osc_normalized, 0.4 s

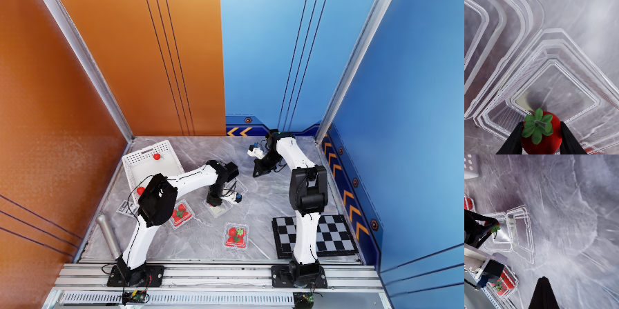R 388 -162 130, -8 49 -87, 48 -74 -46, 0. L 302 26 38, 0 13 -99, -99 15 2, 36. Camera -132 -66 892, 65 1 -76, 1 -100 -1

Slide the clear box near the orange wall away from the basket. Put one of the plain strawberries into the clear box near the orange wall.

[0.000, 0.000, 0.000, 0.000, 0.000, 0.000, 1.00, -0.039, 0.049, -0.057, 0.006, -0.002, -0.007, 0.30]
